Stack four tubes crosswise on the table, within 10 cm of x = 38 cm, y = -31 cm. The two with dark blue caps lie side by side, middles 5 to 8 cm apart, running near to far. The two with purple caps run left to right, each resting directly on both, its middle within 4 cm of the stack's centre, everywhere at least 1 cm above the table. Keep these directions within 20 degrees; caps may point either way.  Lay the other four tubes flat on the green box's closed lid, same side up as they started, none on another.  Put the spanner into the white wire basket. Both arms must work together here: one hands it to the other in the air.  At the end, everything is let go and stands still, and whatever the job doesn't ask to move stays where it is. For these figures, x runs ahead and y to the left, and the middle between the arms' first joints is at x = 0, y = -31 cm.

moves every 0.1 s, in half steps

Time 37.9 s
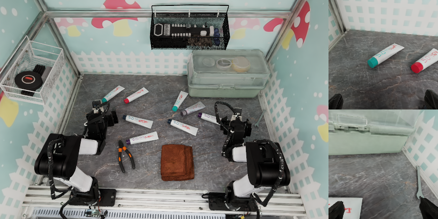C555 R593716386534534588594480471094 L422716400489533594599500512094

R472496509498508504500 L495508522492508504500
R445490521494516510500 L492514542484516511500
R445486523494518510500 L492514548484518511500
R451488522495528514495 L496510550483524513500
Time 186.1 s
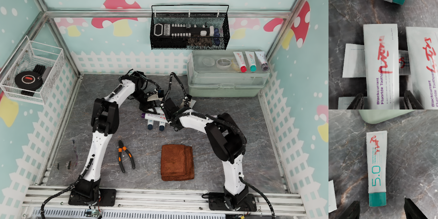C555 R530727399528573562591500459056 L488734411557581485494486401044

L496382510518502495500
L494410500512500497500
L492440492506500500500
L492456494
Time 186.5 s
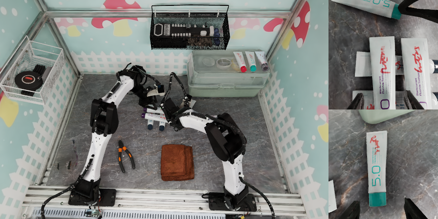C555 R530727399528573562591500459056 L489726412558581488493490401044

L494458498506500500500
L494458500508500500500
L496458502510500498500
L496464504510500498500
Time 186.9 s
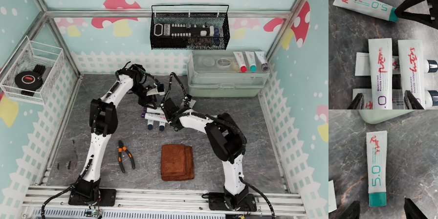C555 R530727399528573562591500459056 L488722412558581489493492401044

L496480504
L496506502
L498522500
L498524498
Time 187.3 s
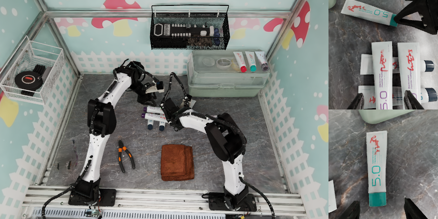C555 R530727399528573562591500459056 L488718412559580492493495400044

L500522500
L500518500
L500512502
L500512502
L500512500
L500512500
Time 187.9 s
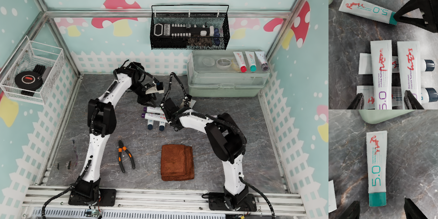C555 R530727399528573562591500459056 L488719412559580491493494400044

L500510500
L500506500
hold
hold
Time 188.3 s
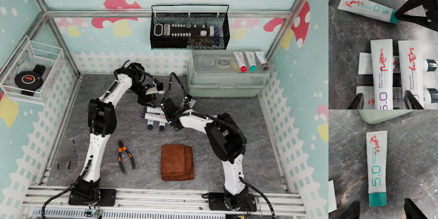C555 R530727399528573562591500459056 L488721412558581491493493400044

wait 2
L482476493502500498500
L461456484504498494500
L459452484504498494500
L451432474512498489510
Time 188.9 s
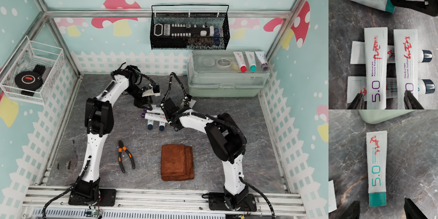C555 R530727399528573562591500459056 L482723410557581488495489401046

L450418468519502485510
L454424458517504483506
R499498512490498506500 L460432456517504485529
R499494522480498511500 L464448448513504487529
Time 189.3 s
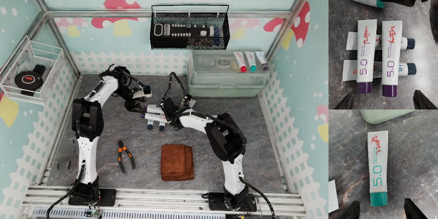C555 R529726400526574562592501460056 L472717403559580491495493400074

R495496526476498511500 L469460441510504492515
R509518518478500507500 L479466435506504496512
R514542501482498501500 L487472433504504502512
R514550489484498497500 L493476436502502502506
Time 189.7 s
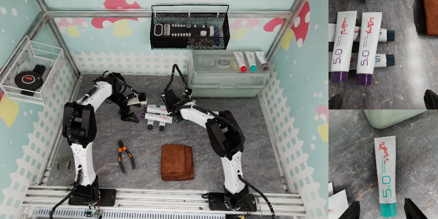C555 R529725405523578558591503460056 L467717392559580489494490401093

R516552501488498497500 L498474462
R521554513492498498500 L501474486508502500500
R519546515494500500500 L504474496508502500500
R517542519 L504476496508502500500
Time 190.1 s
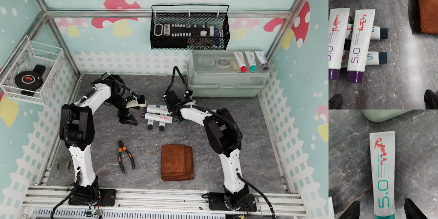C555 R531731407524580555592501460056 L466717389558581489494490401093

R511536518 L506476496508502500500
R509534518 L506476496508502500500
R509528518 L506478494506500498500
R507520514 L504484494
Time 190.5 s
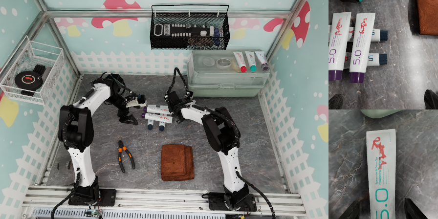C555 R532736408524581554592500460056 L467714389558581491494493400093

R505518512 L502492496
R502518510
R502520508
R504522506
